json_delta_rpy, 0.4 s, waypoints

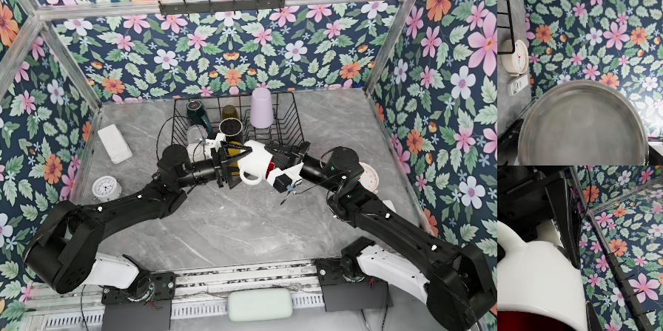R 249 -80 298, 54 84 6, 31 -27 91, 8. L 247 -25 256, 19 -98 -1, 3 -1 100, 95. Camera -162 -8 885, 53 -3 -85, -8 -100 -2

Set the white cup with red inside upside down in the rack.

{"right": {"position": {"x": -2.7, "y": 1.6, "z": 3.0}, "rotation": {"roll": 0.7, "pitch": -0.7, "yaw": 1.6}, "grip": 0.00}, "left": {"position": {"x": 2.6, "y": -7.9, "z": 9.1}, "rotation": {"roll": -1.1, "pitch": -1.2, "yaw": 0.3}}}
